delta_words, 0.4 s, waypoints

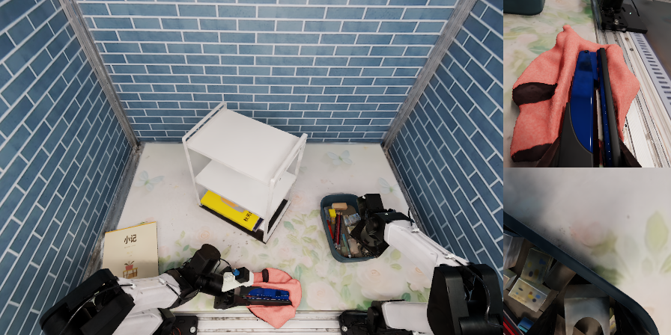R 398 839 372, 25 94 22, 66 1 -75, 54. L -2 853 212, 85 51 -11, -5 -14 -99, 45. Camera 893, 1 77 64, 100 -1 0

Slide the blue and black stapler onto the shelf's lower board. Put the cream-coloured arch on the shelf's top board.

R left 1 down 2 tipaway 0 close 4 L left 2 down 3 ccw 1 tipleft 1 close 45
